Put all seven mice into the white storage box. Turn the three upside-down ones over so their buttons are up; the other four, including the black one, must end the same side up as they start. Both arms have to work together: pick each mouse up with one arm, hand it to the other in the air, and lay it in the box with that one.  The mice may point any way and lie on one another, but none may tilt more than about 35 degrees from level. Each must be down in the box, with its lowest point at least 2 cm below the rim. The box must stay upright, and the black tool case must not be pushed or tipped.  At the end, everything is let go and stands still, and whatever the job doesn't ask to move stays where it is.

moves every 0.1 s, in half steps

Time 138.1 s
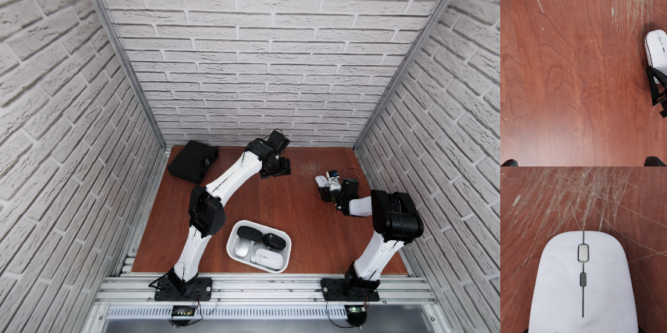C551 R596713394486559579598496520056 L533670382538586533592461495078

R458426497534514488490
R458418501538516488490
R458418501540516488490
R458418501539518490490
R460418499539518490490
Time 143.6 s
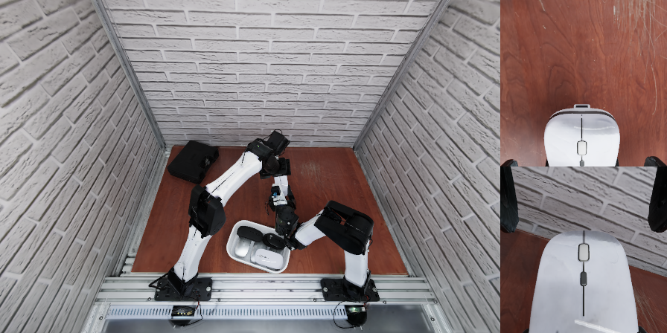C551 R538685376510502599591460492056 L532671382537587532592462495078

L516532502
L517516506505500494500
L521510508507500493500
L521504508507500493500
L523498509507500493500
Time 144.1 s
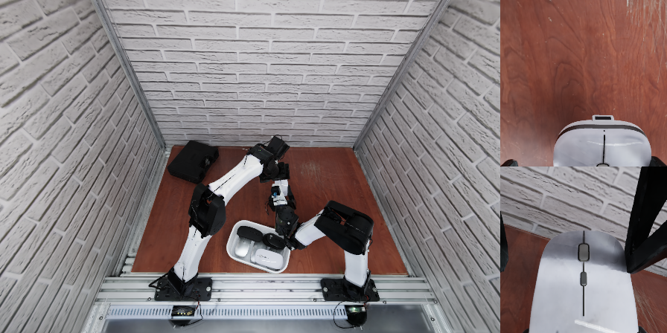C551 R538685376510502599591460492056 L532678382536588531593463496078

L521498508507498493500
L521500506505498494500
L522506505505498494500
L524506503505500494500
L522506503
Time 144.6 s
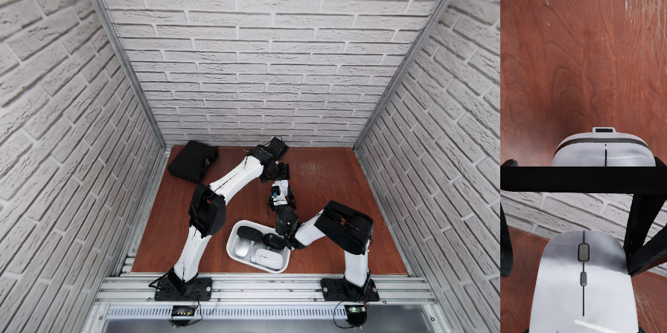C551 R538685376510502599591460492056 L533679383537587532593463495078

L520502500
L520498500
L518498500
L518496500
L518496500
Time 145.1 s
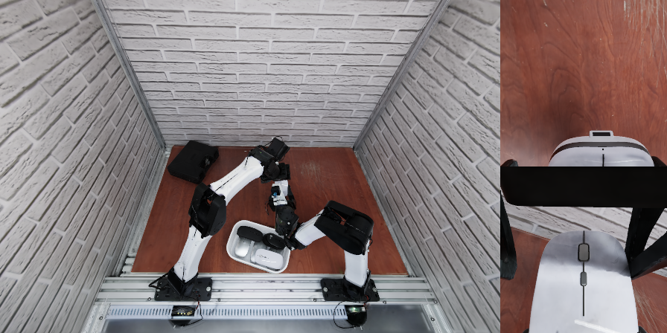C551 R538685376510502599591460492056 L534680383538587532592462495078

L516498500
L510498501
L506500503
hold
hold
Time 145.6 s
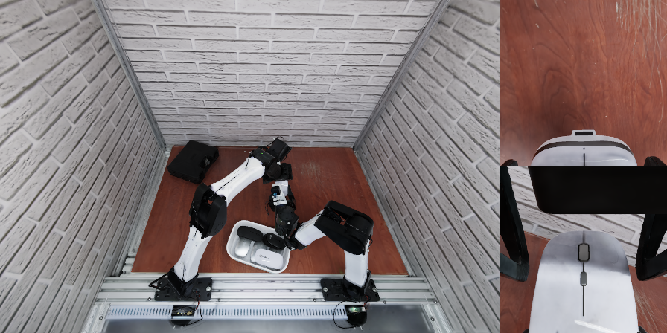C551 R538685376510502599591460492056 L536679383539586533592460494078

hold
L500502502500500502462
L500502502500500502462
L500502500500500502480
L500504500500500502486
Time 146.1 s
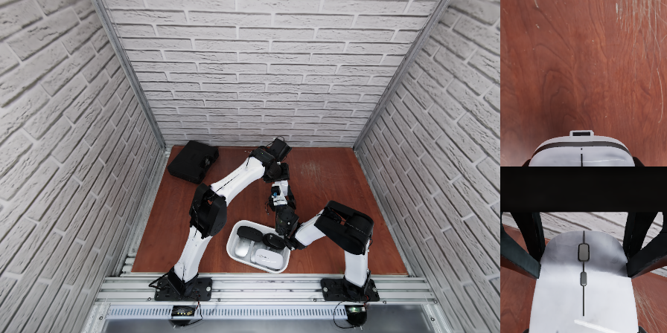C551 R538685376509502600591460492056 L536679383539586534592461495055

L500504500498500500486
L500504500498500500486
R500502500500500500523 L500504500
R500502500500500500523
R500502500498500500517
hold
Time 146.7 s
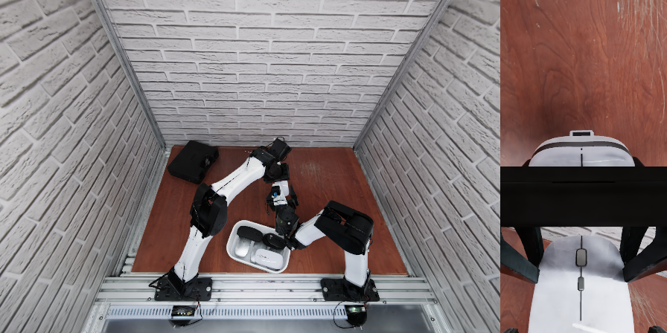C551 R538684376510501600592461492077 L536679383539586533592461495055

hold
R500506500
R498506482
R496504461
R491500443
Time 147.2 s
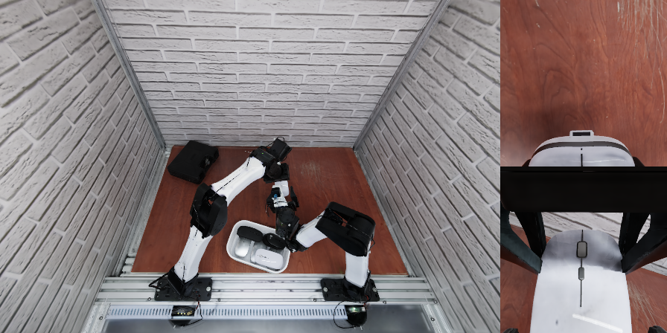C551 R537685372509503600591460493077 L536679383538586533592461495055

R484494432
R490486430494504501500
R500484432490504501500
R523484438486506500500 L489506487500504502490
R541494442482506498500 L479512471500506504490
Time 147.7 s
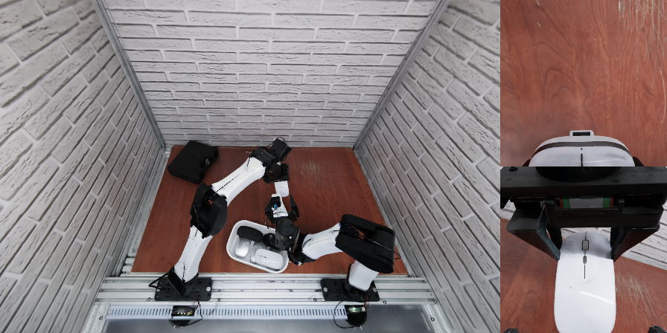C551 R535679359506506600593464497077 L535682382537587532592462495055

R560508455478506495515 L469514452501520508490
R569512464475504493515 L468490444505534511490
R575516476472504495508 L474464447509546507490
R576520485472502495500 L476458445509552509490
R575526495470500497500 L471472434504556515490
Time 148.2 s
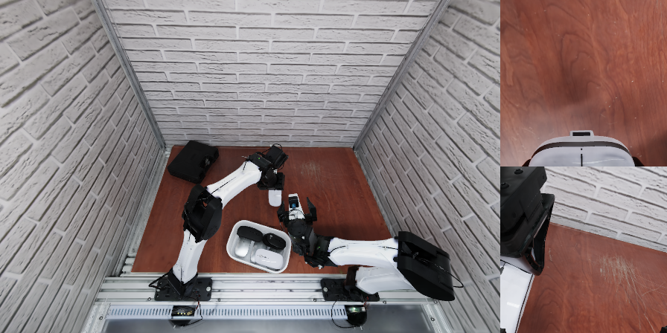C551 R548674353507516598595469498091 L529684373535590524593470479055

R574530501468498496500 L468488428502558520490
R570528504466498500500 L465496423499560522490
R568526504466496502500 L465496419499560522490
R566526506463496506500 L467490418499562522490
R562522507465496508500 L467488418500562520490
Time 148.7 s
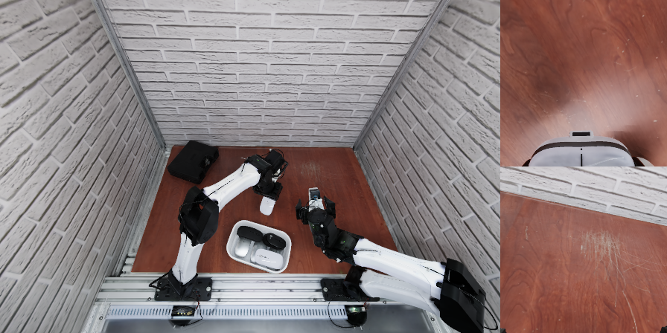C551 R566674355509532594597475499091 L524685362528595512585481450055

R555514510466496514500 L465488419498562520490
R549506512468494518500 L461492419497560522490
R547500513469494523500 L461494421497560522490
R545498513471494527500 L459496419497560524490
R543498509473494527500 L459496423499560524490
